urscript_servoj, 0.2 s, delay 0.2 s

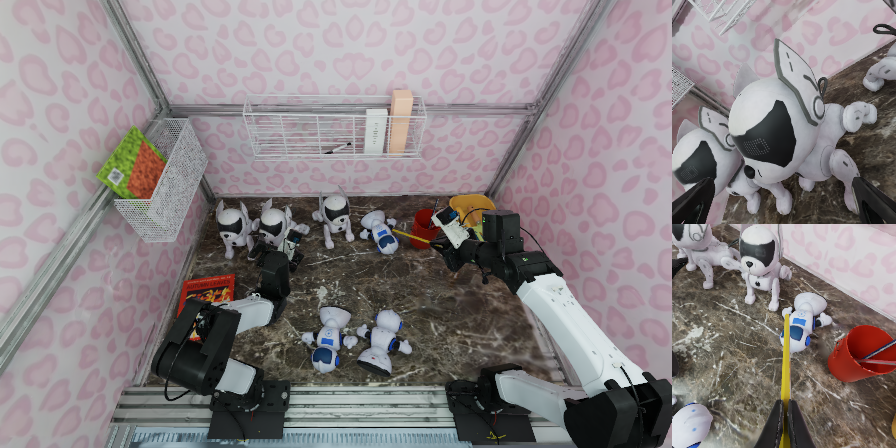R joints 11 66 59 -35 -23 -22, 317 -181 245, 61 51 -61, 66 -75 3, 6. L joints -18 84 24 46 -30 32, 385 270 152, 95 22 -21, 5 -79 -61, 97. Camera -116 70 884, 62 2 -79, 1 -100 -1
servoj([0.1854, 1.1603, 1.0361, -0.6051, -0.4056, -0.3829]) # right
rq_move(240) # right
servoj([-0.3135, 1.4575, 0.4170, 0.7941, -0.5265, 0.5583]) # left
rq_move(1) # left

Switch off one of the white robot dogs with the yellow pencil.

servoj([0.1122, 1.1802, 0.8311, -0.3004, -0.7871, -0.6800]) # right
rq_move(255) # right
servoj([-0.3168, 1.4569, 0.4115, 0.8406, -0.5531, 0.5843]) # left
